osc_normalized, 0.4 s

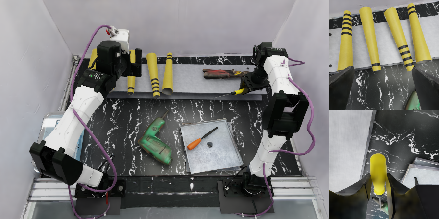R 406 -327 139, 13 -6 -99, -96 -25 -11, 20. L 404 182 322, 89 -15 -43, -16 -99 0, 88. Camera -174 33 940, 51 1 -86, 0 -100 -1

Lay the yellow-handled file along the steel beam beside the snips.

[0.244, -0.124, -0.088, 0.020, -0.009, -0.225, 1.00, 0.000, 0.000, 0.000, 0.000, 0.000, 0.000, -0.97]
